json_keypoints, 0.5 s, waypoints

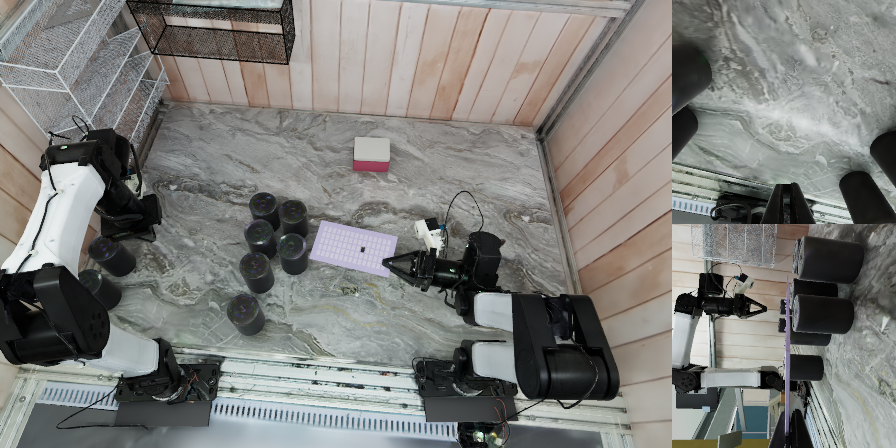R 209 -146 124, 25 96 -9, 8 -11 -99, 1. L 257 337 160, 1 -3 -100, 28 -96 3, 5. Camera -120 -24 871, 49 -2 -87, -2 -100 1
{"right": {"points": [178.9, -261.9, 134.2, 208.3, -145.0, 134.2, 209.9, -147.3, 113.7]}, "left": {"points": [256.0, 341.1, 280.0, 260.7, 325.5, 160.4, 253.7, 349.4, 159.6]}}

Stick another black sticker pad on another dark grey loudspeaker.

{"right": {"points": [178.9, -261.9, 134.3, 208.3, -145.1, 134.0, 209.9, -147.2, 114.2]}, "left": {"points": [268.6, 465.8, 253.3, 270.6, 455.2, 133.4, 262.9, 473.7, 133.3]}}
